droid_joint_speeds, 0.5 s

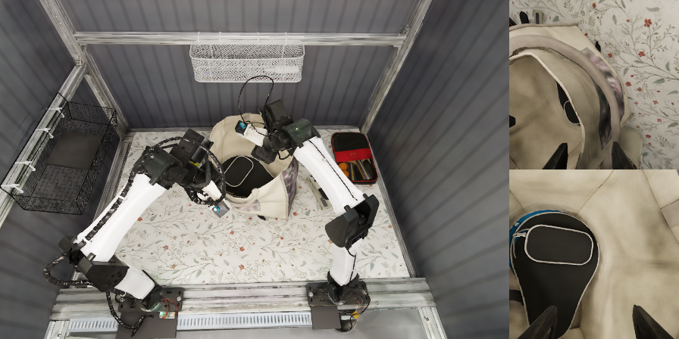R joints 31 107 120 -66 -1 -37, 403 -60 290, 50 32 -80, 83 -43 35, 64. L joints -39 88 105 -80 9 107, 244 73 298, 25 -41 -88, -46 75 -48, 34. Camera -161 -16 970, 57 -3 -82, -3 -100 1

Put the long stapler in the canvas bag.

[-0.15, 0.00, 0.26, -0.09, 0.21, 0.42, 0.32, 0.24, 0.02, 0.25, -0.15, 0.07, -0.28, 0.64]
